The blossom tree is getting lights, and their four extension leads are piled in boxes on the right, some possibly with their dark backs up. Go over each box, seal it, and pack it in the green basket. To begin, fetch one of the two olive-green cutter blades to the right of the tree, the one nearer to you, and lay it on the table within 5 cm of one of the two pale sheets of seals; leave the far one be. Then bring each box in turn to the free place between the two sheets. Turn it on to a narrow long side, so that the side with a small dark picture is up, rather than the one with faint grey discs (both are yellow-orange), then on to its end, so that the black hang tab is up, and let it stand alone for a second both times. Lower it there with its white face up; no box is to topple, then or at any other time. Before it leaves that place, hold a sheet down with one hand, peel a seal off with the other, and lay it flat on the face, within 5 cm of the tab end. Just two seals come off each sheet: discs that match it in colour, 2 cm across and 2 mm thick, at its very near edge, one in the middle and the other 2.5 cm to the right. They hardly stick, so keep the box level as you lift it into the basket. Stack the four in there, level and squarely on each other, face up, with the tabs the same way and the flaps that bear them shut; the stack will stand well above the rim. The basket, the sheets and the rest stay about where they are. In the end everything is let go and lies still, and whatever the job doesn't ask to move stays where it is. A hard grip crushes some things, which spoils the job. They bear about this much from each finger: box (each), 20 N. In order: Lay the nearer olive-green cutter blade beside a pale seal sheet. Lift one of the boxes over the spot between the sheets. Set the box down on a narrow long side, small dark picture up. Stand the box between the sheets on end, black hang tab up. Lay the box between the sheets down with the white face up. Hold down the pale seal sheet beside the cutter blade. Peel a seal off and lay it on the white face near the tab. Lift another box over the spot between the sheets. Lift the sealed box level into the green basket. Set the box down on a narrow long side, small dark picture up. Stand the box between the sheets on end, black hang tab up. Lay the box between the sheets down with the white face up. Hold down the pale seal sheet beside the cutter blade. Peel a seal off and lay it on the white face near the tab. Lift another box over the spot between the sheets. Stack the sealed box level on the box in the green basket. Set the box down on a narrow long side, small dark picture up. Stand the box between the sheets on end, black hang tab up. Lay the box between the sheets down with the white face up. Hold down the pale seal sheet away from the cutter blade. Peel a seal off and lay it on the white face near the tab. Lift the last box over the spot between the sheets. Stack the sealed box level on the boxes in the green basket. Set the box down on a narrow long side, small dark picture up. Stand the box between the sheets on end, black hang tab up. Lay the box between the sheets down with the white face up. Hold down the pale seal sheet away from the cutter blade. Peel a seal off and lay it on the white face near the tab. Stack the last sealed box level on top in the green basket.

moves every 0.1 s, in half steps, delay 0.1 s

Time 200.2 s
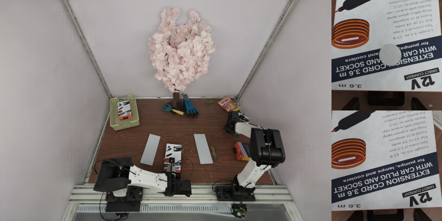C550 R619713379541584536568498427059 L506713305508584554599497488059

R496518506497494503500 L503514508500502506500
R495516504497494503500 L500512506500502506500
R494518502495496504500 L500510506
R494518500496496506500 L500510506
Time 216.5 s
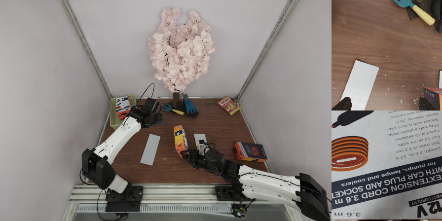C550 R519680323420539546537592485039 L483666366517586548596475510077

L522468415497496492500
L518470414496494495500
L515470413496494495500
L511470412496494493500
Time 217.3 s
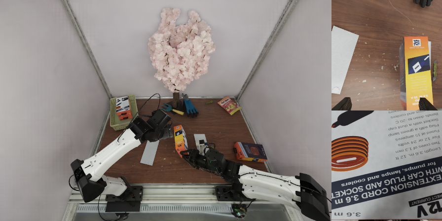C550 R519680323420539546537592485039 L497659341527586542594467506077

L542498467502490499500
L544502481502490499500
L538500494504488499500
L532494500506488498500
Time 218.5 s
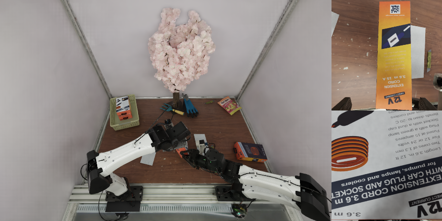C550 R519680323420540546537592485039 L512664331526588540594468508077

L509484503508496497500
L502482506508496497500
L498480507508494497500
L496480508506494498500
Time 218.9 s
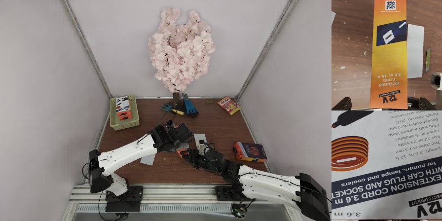C550 R519680323421540546537592485039 L514665331526588541594468508077

L496480508506496498500
L496480506506496498500
L495484504504496501500
L494490502
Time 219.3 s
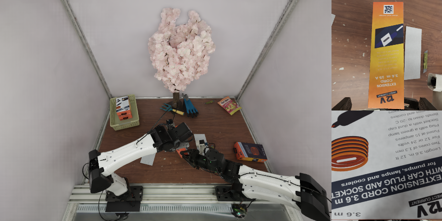C550 R519680323421540546537592485039 L515663331527587542594467509077

L494496500
L496502499
L495504497
L497502499
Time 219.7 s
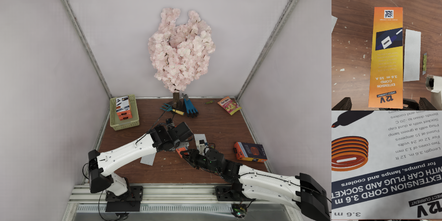C550 R519680323421540546537592485039 L514662332526586544594467509077

hold
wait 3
L507516508
L512532517501502497500
L519550525
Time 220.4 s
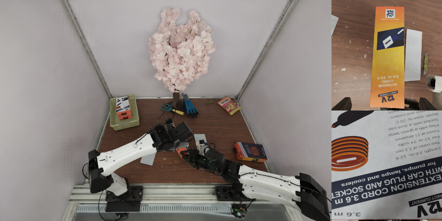C550 R519680323421540546537592485039 L514662332526586544594467509077

L521562531
L523556532
L522538522
L520532516499506496500
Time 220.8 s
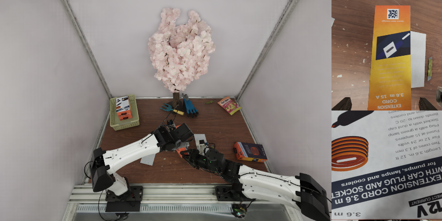C550 R519680323421540546537592485039 L516670336525586544594468510077

L520530515499506496500
L515534514497506499500
L515536512497506499500
L511532509497506499500
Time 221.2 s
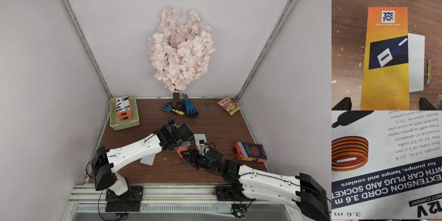C550 R519680323421540546537592485039 L518673338526585545594467509077

L511530509
L511526507
L511528507
L508528506
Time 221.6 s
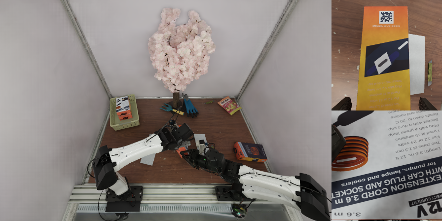C550 R519680323421540546537592485039 L519675339526585545594466508077

L506524504
L504520501
L504518501
L504518499
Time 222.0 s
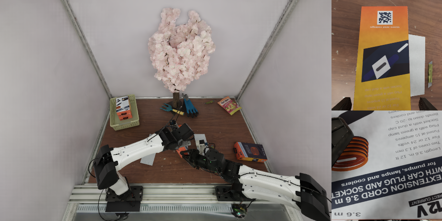C550 R519680323421540546537592485039 L519676340527585546594466508077

L502518499
L501516497
L502508499498502501470
L502502499500502500470
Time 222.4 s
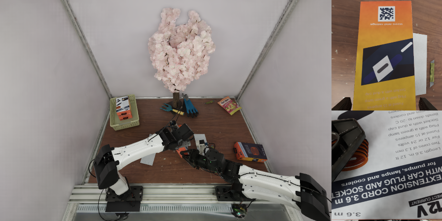C550 R519680323421540546537592485039 L519678340527586544594467507070

L502500499500500500484
hold
hold
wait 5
R500500500500500500521
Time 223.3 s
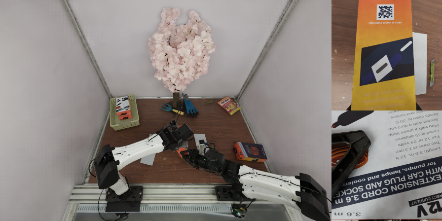C550 R519680323421540546537592485039 L520678340527586544594467507050

R500500500500500500521
R500500500500500500513
L498496501
L498494501
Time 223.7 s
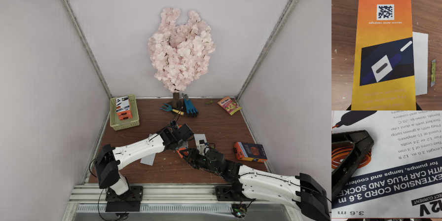C550 R519680323421540546537592485059 L520679340527586543594467507050

L498496501
R507498496 L500494500
R512494492 L500494500
R525490485 L500494500
R535496480 L501494502
R542500475496500495500 L501494502
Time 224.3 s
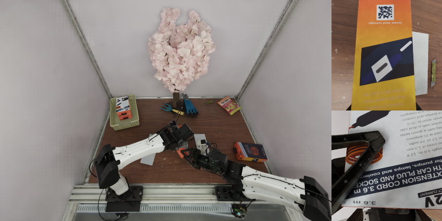C550 R521677322420537547534593486059 L519679340527586543594467508050

R546500474496500493500 L501494502
R547512484496504487500 L501494502
R549524496494506483500 L501494502
R553530520494512477500 L503494501
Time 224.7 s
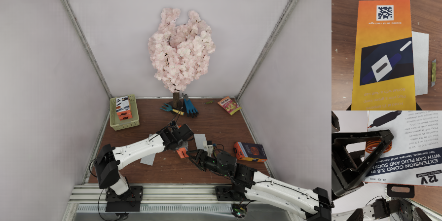C550 R527672318419534548532594488059 L519679340526586543594467508050

R555534539496516474500 L502494499
R556530549496516474500 L507504502502500506500
R552520550498516475500 L509516503504496513500
R552514550498514475500 L516536505507492527500
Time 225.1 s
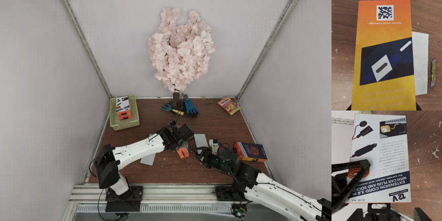C550 R537677326430543557540590482059 L520678340526586544594467508050

R554516547496512476500 L520560504509490539500
R559516544497512478500 L518576504513488546500
R560516541495512478500 L510576505518486549500
R560514535493510479500 L502568506518486542500
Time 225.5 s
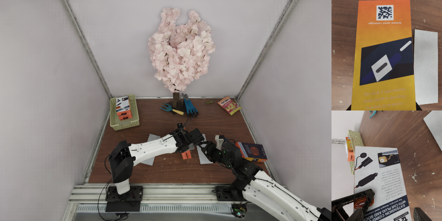C550 R548681336443551564548584475059 L526686340512588547598483508050

R559512533492510482500 L496558508518488536500
R538506519494504487500 L486538509515490525500
R532504513494502489500 L484530509512492517500
R528502510495502491500 L486526509508494512500
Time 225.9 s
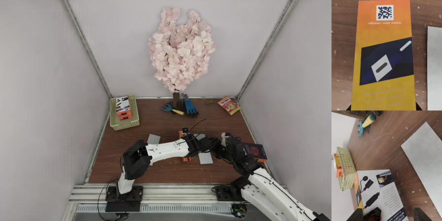C550 R558684342455558568553579468059 L528694340498585552599496510050

R534500512494504494500 L487530506508496510500
R527500510494504496500 L487534504506498511500
R519498506494500496500 L486536503504498511500
R514496504497500497500 L484538501502498512500
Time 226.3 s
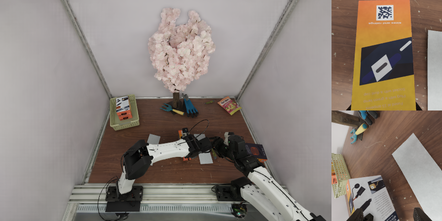C550 R564686344460562568554576463059 L528695341498584554599495511050

R514494504 L483540499503498514500
R512494504497500499500 L483540499503498514500
R509496503 L481540500503498514500
R505494503496498499500 L480540498502498512500
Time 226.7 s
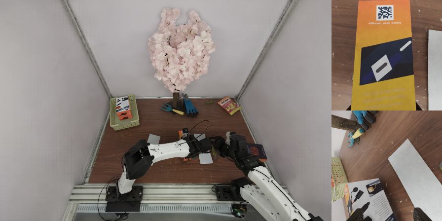C550 R567686345463563569555574462059 L528696341497584554599496511050

R503494501 L480540498502498512500
R500492500 L480538498502498512500
R498490501 L483534499502498512500
R496490499 L483532499502498512500
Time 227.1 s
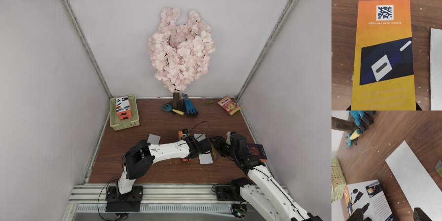C550 R568687345464564568556573461059 L528698341497584554599496511050

R496488499 L482532497502498512500
R496490499 L480530498502498512500
R496490501 L480530498502498512500
R496490501 L482526497502498512528
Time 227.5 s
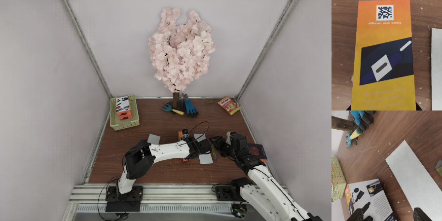C550 R568687345463564568556573461059 L528699341496584555599497512050

R498496501 L489516499501500508528
L496504499501500504515
hold
hold
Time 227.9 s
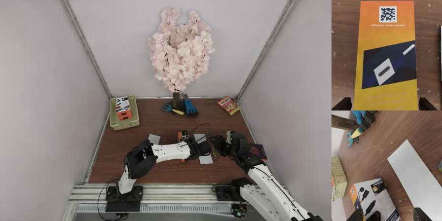C550 R568686345462564567555574461059 L526701341493583556599500512077

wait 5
L501502496502500499500
L502502493506502500500
L504500492511502501500
L506494494517502501500
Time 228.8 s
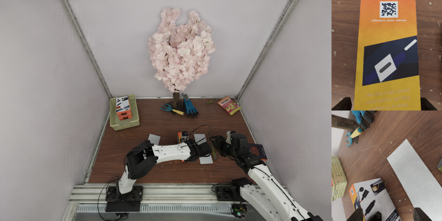C550 R568686345462564567555573461059 L526702340492582556599502511077

L506490500515500499500
L503490503512498498500
L500490506508498497500
L498492507506498498500
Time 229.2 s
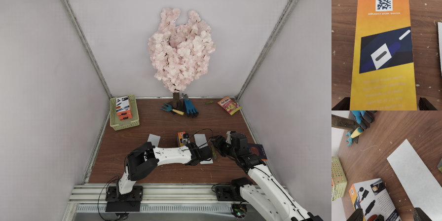C550 R568686345462564567555573461059 L527702338493579561599501510077

L499494504
L501492504
L501492504503498497470
L501494502501500497470
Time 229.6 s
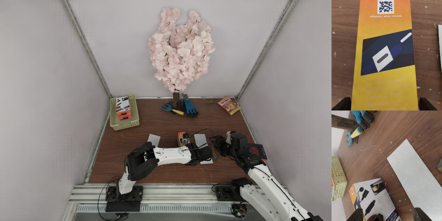C550 R568686345462564567555573461059 L527702339492578562599501511070

L501494502501500497484
L500496500
L498496501
L498496501
L498496501
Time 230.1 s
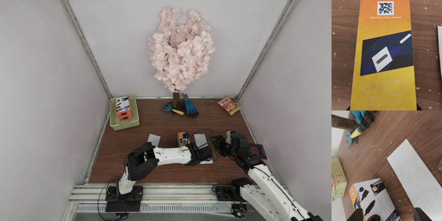C550 R568686345462564567555573461059 L527702339493578562599501511050

L500496500
L500496500
L500496500
L500496500
L502496499
L502496499
L502496499
L503496501
L501496502
hold
L502496499
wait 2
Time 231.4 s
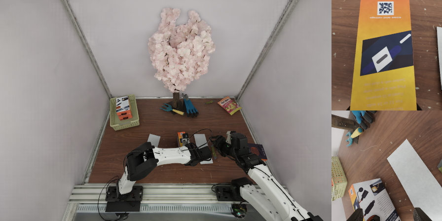C550 R568686345462564567555574461059 L527702339493578563599500511050

hold
R501502496497496497460 L503490501
R500504494494492494460 L503482501499498496500
R497510486490482489465 L503462503493496492500
R495518478485474486485 L506444504489492487500
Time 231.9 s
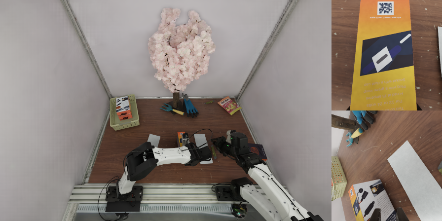C550 R568685346462565566557573462016 L526701339493578562599501511050

R494526468480466485494 L503434509479486480500
R492528463477462487500 L497434511470482478500
R490530457477458489500 L493450511461478477500
R489530453476454491500 L491464505454478477500
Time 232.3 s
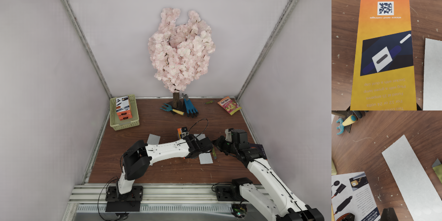C550 R568687344459572556567566465002 L528690342497583556598491518050

R487530449477452495500 L493478498451478474500
R485526448478452499500 L495484497451478472500
R482522451482456504500 L499490496451478472500
R482520453485462505500 L501490497450478470500
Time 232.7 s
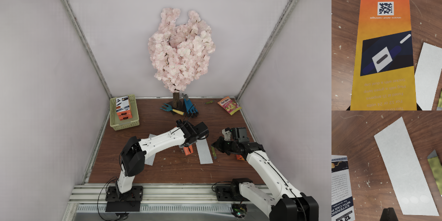C550 R567691341453578541575560473002 L526683345503592539593483532050

R485514461487472506500 L506494498450478470500
R487508466489480506500 L508500497448478471500
R489504472491486505500 L510506499448478471500
R490504476491490505500 L510514499446478471500
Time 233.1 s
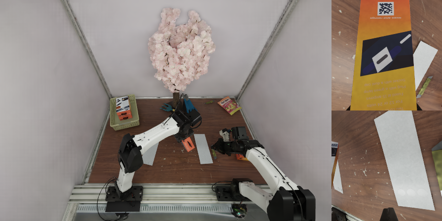C550 R566693338447579532578560480002 L524677348514596522585476547050

R491504480491494503500 L510522499444480472500
R494504481491496503500 L513522500446480470500
R494504483492498503500 L515520501447478467500
R496502487 L517518501447478467500
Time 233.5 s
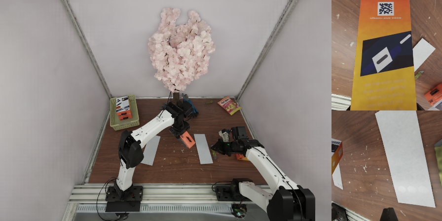C550 R566693336446579529578560481002 L522677351526596505575477562050

R497502492 L520520502446478465500
R499502496 L520522504446478465500
L518526504446478463500
L518528503446478463500
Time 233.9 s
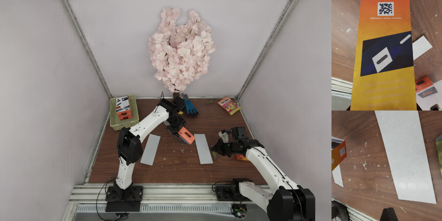C550 R565693335445579527577560480002 L521677354540591490563480576050

L518534503446478463500
L518538504446478463500
L520542504446478463500
L520542504448480463500
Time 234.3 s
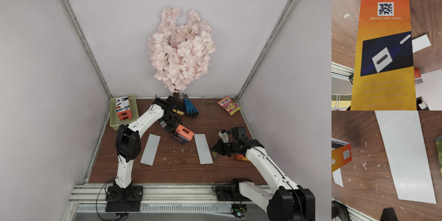C550 R565693335445579527577560480002 L520679356555581479550488586050

L522546503456484468500
L522544501466488473500
L523538499473492477500
L520534497479496482500
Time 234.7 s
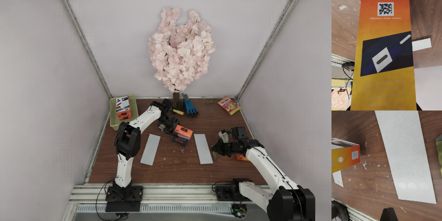C550 R565693335445579527577560480002 L520685357565571473542496591050

L518532498482498485500
L516534499483498487500
L512538498482498489500
L511538496482498491500
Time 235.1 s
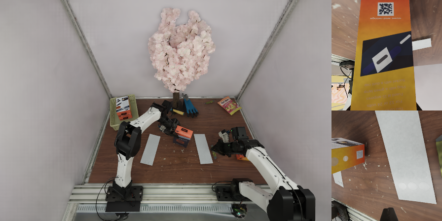C550 R565693335445579528577560480002 L521687357567569473541496591050

L511536496482498491500
L511530494482498491500
L511526494483498493500
L510524492483500493500
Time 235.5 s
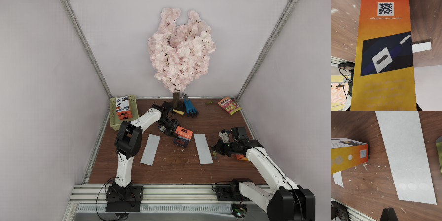C550 R565693335445579528577560481002 L521689358568568473540496591050

L508524493483500493500
L508524493483500493500
L508522493483500493500
L508516493485500492500
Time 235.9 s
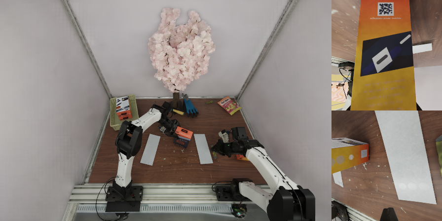C550 R565693335445579528577560480002 L521690358568568472540498592050

L506506494489500493500
L503502495495500497500
L501502496
hold
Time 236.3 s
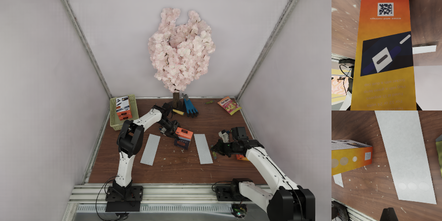C550 R565693335445579528577560480002 L522692357570564469540501592050

hold
hold
hold
R499496496499494503500 L500500500500500500538
